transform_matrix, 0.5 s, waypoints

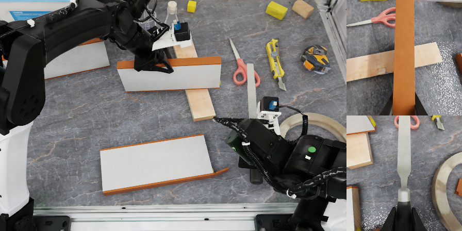R 180 -210 81, 64 -5 -77, -9 -100 -1, 20. L 383 -12 109, 0 -63 -78, -100 2 -2, 22. Camera -119 -8 727, 50 -2 -87, -1 -100 2
right matrix: 0.761 -0.093 0.642 0.180 -0.080 -0.996 -0.049 -0.210 0.643 -0.014 -0.766 0.081; gripper: 0.020
left matrix: -0.024 -1.000 0.002 0.383 -0.778 0.018 -0.628 -0.012 0.627 -0.017 -0.778 0.109; gripper: 0.022

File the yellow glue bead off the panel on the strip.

right matrix: 0.790 0.054 0.610 0.260 0.045 -0.999 0.030 -0.189 0.611 0.004 -0.792 0.097; gripper: 0.000
left matrix: 0.031 -0.998 -0.046 0.374 -0.821 0.001 -0.571 -0.001 0.570 0.055 -0.820 0.083; gripper: 0.000
